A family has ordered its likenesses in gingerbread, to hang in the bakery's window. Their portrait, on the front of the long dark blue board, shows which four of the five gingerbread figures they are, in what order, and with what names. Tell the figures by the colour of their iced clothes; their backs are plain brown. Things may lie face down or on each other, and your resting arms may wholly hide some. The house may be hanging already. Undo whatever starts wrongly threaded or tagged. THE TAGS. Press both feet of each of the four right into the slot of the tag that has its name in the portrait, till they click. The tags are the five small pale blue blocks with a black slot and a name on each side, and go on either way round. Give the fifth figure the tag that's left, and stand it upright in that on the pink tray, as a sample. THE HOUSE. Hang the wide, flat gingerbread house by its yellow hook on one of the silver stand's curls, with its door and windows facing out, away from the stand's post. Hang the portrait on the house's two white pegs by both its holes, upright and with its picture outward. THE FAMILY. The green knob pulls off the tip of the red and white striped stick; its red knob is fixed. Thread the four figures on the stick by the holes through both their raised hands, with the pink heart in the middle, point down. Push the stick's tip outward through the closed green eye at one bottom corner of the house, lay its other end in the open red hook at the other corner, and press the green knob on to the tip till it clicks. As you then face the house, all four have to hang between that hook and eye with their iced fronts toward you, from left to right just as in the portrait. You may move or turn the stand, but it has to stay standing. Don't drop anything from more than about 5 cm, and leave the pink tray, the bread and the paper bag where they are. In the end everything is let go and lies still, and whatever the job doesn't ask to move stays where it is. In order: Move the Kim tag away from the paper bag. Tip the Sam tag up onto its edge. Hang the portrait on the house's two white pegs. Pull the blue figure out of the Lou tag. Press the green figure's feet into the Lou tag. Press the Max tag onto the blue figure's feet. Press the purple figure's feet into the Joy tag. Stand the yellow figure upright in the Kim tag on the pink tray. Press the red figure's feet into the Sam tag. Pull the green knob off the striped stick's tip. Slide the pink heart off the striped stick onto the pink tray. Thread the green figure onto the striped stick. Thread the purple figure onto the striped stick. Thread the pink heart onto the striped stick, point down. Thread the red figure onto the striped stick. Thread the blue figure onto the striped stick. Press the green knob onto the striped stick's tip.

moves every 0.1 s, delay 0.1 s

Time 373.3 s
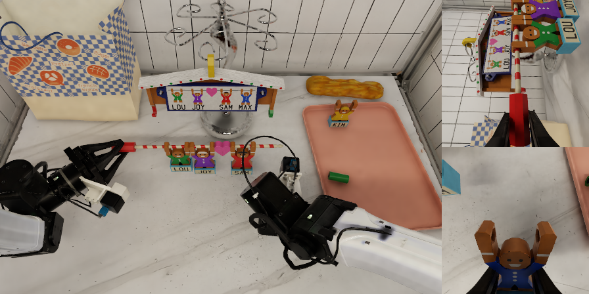C556 R536661322503579561600500495037 L452640344573500569505600495020

R525461548537495498490
R524458547536495498490
R514458540530496499490
R511457537529496500490
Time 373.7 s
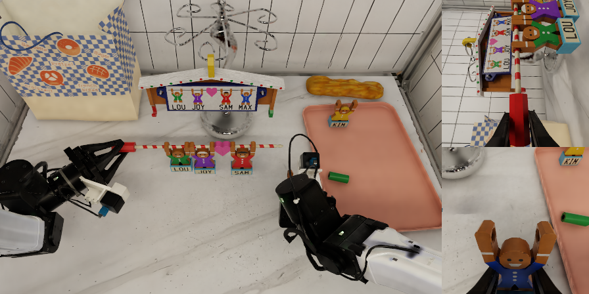C556 R544659330502565576600497499037 L452640344573500569505600495020

R509458534528497500490
R512462531527498501490
R507464525522498502490
R496465522520497503490
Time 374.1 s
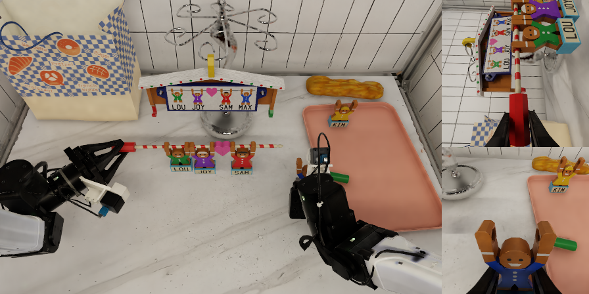C556 R549655336502551586600494502037 L452640344573500569505600495020

R489469519517497503490
R488474516515498502490
R492478513512500502490
R492478510510500502490
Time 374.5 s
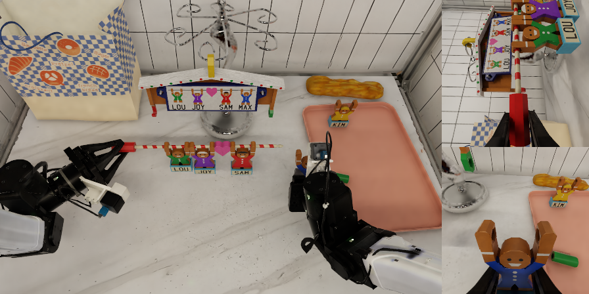C556 R547652340498543590600494505037 L452640344573500569505600495020

R492479509509501503490
R491479509509502503490
R491479509509502503490
R494477510509503503490
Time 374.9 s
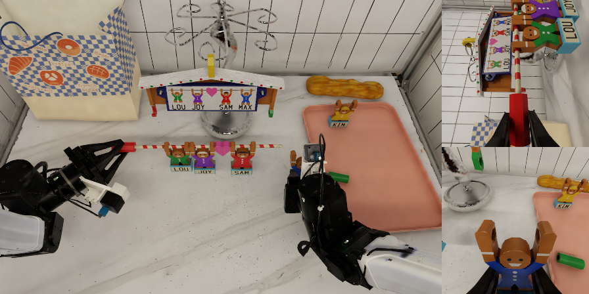C556 R544653339497543590599492507037 L452640344573500569505600495020

R497475512510503504490
R498474512510504505490
R498475512509503505490
R498475512509503505490
